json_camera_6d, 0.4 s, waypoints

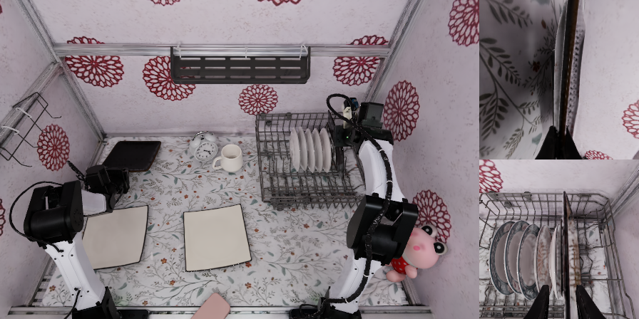R 343 -85 904, -1 -14 99, 100 -4 1, 29. L -451 46 1051, 2 -43 90, -1 -90 -43, 7. Camera 896, 0 -63 -78
{"right": {"position": [0.343, -0.085, 0.904], "rotation": [-0.034, -0.989, -0.145, 0.999, -0.036, 0.009], "gripper": 0.029}, "left": {"position": [-0.451, 0.046, 1.051], "rotation": [-1.000, 0.003, 0.027, -0.015, -0.904, -0.427], "gripper": 0.007}}

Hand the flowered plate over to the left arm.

{"right": {"position": [0.343, -0.076, 0.902], "rotation": [-0.024, -0.994, -0.108, 1.000, -0.026, 0.017], "gripper": 0.028}, "left": {"position": [-0.451, 0.031, 1.043], "rotation": [-1.000, -0.016, 0.021, 0.004, -0.877, -0.481], "gripper": 0.000}}
